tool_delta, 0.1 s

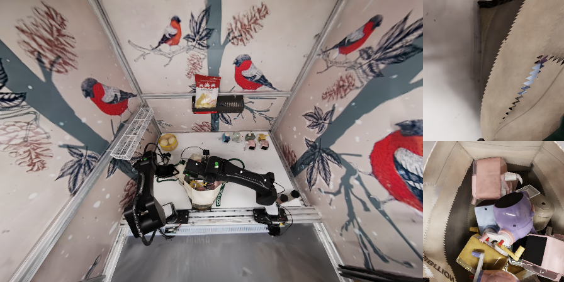R -52 610 294, -20 85 49, 98 21 4, 90. L -227 710 336, 53 81 26, 84 -54 -4, 10. Camera 884, 0 76 65, 100 0 0

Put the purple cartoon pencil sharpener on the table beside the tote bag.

R498503511497498498501 L500500500500500500495
